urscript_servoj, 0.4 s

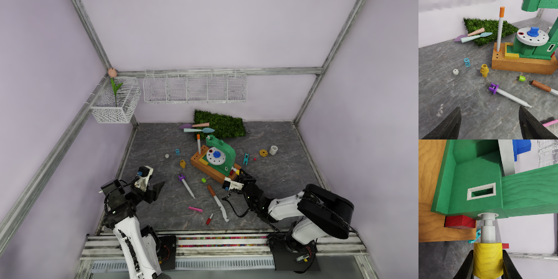R joints 54 88 17 54 41 -63, 295 -105 108, 96 17 -24, 27 -22 94, 28. L joints 30 35 33 -43 55 40, 222 286 199, 78 -45 -43, -50 -87 1, 64. Camera -113 59 888, 63 -1 -78, -2 -100 0
servoj([0.9408, 1.5376, 0.2934, 0.9445, 0.7115, -1.1062]) # right
rq_move(178) # right
servoj([0.5288, 0.6114, 0.5702, -0.7578, 0.9606, 0.7038]) # left
rq_move(77) # left

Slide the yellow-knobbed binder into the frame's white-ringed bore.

servoj([0.9426, 1.5697, 0.3368, 0.9259, 0.7133, -1.1091]) # right
rq_move(255) # right
rq_move(75) # left
